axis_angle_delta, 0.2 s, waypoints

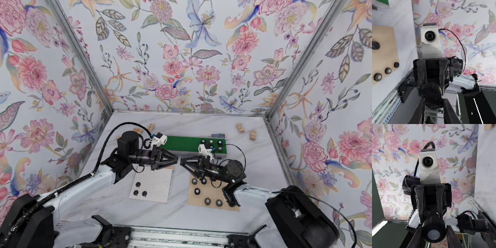R 242 -11 239, 19 97 14, -4 15 -99, 28. L 245 31 251, 3 -99 -16, 0 -16 99, 24. Camera -44 -36 809, 65 4 -76, 6 -100 -1

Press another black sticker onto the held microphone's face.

right rotation: 0.18 0.06 -0.98 0.1; gripper: 2.2
left position: -0.2 0.1 -0.4; rotation: 0.39 0.92 -0.09 0.7; gripper: 2.0
